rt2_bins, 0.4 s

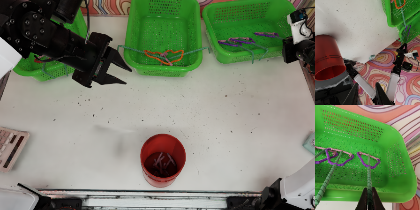R 511 -446 131, 84 1 -54, 21 -93 31, 7. L 265 74 284, 8 -67 -74, 79 -41 46, 24. Camera -16 15 690, 45 -3 -89, -1 -100 3

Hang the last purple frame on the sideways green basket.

0 128 128 127 128 129 128 241 128 128 128 128 128 128 187
